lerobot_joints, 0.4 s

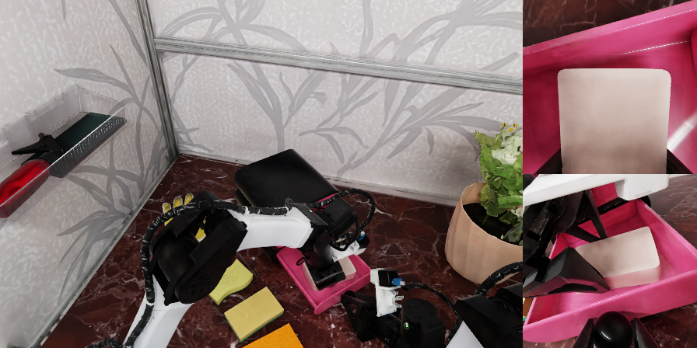R joints 31 116 23 72 -16 17, 324 -61 34, 64 69 -34, 59 -72 -36, 31. L joints -38 123 88 -34 -1 19, 384 7 34, 29 -20 -94, -82 -56 -13, 68. Camera -110 29 760, 72 20 -66, 27 -96 0
{"right_j1.pos": 30.5, "right_j2.pos": 116.2, "right_j3.pos": 23.0, "right_j4.pos": 72.3, "right_j5.pos": -15.9, "right_j6.pos": 16.6, "right_grip.pos": 33, "left_j1.pos": -38.0, "left_j2.pos": 123.3, "left_j3.pos": 88.4, "left_j4.pos": -34.5, "left_j5.pos": -1.4, "left_j6.pos": 18.6, "left_grip.pos": 73}

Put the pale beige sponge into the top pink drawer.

{"right_j1.pos": 30.5, "right_j2.pos": 116.2, "right_j3.pos": 23.0, "right_j4.pos": 72.3, "right_j5.pos": -15.9, "right_j6.pos": 16.6, "right_grip.pos": 0, "left_j1.pos": -38.1, "left_j2.pos": 123.1, "left_j3.pos": 88.0, "left_j4.pos": -34.2, "left_j5.pos": -1.5, "left_j6.pos": 18.5, "left_grip.pos": 54}
